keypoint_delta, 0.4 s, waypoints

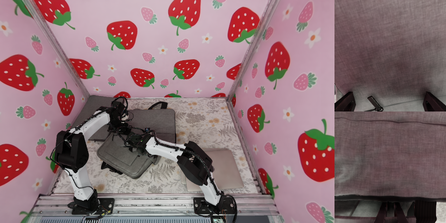R -123 812 371, -1 92 40, 100 0 4, 13. L -302 800 480, 3 99 11, 97 0 -23, 90. Camera 879, -2 78 63, 100 2 0

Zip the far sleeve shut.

R483501496506498504497498504 L499512495501502493491500489
